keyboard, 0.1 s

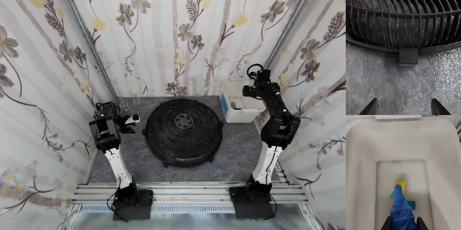R 478 649 707, 4 74 67, 100 0 -7, 26. L -279 797 524, 55 83 5, 9 -1 -100, 60. Camera 870, -1 78 62, 100 2 0

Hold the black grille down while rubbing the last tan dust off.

R> d2 f11 w5 x26 L> x1
